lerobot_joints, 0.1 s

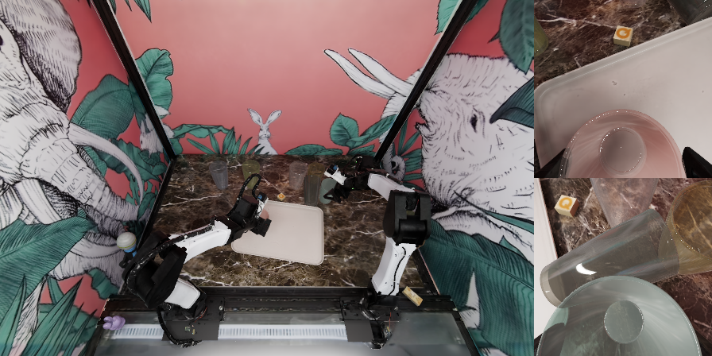R joints -4 116 85 -36 -38 -56, 461 -234 86, 33 58 -74, 86 -51 -1, 90. L joints -35 84 42 -4 -2 -2, 313 86 87, 57 -37 -73, -55 -84 0, 89. Camera -127 64 882, 63 -1 -77, 0 -100 1
{"right_j1.pos": -3.5, "right_j2.pos": 116.1, "right_j3.pos": 84.7, "right_j4.pos": -36.3, "right_j5.pos": -37.7, "right_j6.pos": -55.8, "right_grip.pos": 99, "left_j1.pos": -35.5, "left_j2.pos": 84.0, "left_j3.pos": 42.2, "left_j4.pos": -4.5, "left_j5.pos": -2.5, "left_j6.pos": -1.6, "left_grip.pos": 99}

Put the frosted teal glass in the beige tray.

{"right_j1.pos": -3.3, "right_j2.pos": 117.1, "right_j3.pos": 83.7, "right_j4.pos": -33.7, "right_j5.pos": -37.9, "right_j6.pos": -54.5, "right_grip.pos": 92, "left_j1.pos": -35.6, "left_j2.pos": 74.2, "left_j3.pos": 43.0, "left_j4.pos": -16.0, "left_j5.pos": -2.7, "left_j6.pos": -2.0, "left_grip.pos": 100}
